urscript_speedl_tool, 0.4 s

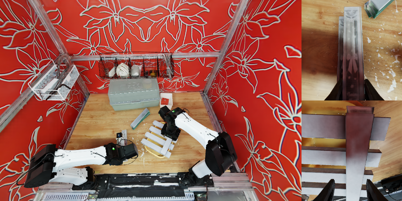R 96 737 350, -3 100 0, 88 3 -48, 49. L -188 788 294, -6 83 55, 98 -5 17, 32. Camera 859, -2 74 67, 100 3 0

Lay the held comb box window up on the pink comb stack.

speedl(in_tool([0.000, -0.001, -0.001, 0.01, 0.00, -0.01]), a=5) # right
rq_move(116) # right
speedl(in_tool([0.000, 0.000, 0.001, 0.00, 0.00, 0.00]), a=5) # left
rq_move(185) # left
